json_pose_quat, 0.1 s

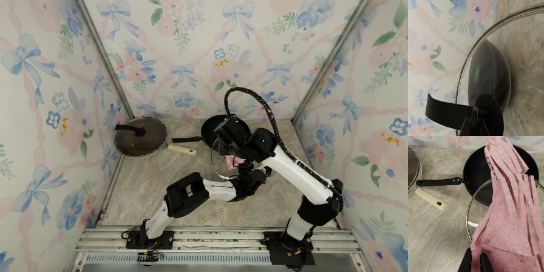R 296 -19 324, 66 14 -74, 13 -99 -7, 8. L 336 -133 149, 98 -10 -19, -20 -13 -97, 7. Camera -118 78 882, 63 -1 -77, 1 -100 1
{"right": {"position": [0.296, -0.019, 0.324], "rotation": [0.057, -0.932, -0.045, -0.355], "gripper": 0.008}, "left": {"position": [0.336, -0.133, 0.149], "rotation": [0.392, -0.558, 0.531, -0.503], "gripper": 0.007}}

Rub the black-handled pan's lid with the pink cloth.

{"right": {"position": [0.274, -0.054, 0.362], "rotation": [0.067, -0.922, -0.075, -0.373], "gripper": 0.000}, "left": {"position": [0.335, -0.134, 0.150], "rotation": [0.388, -0.561, 0.529, -0.505], "gripper": 0.000}}
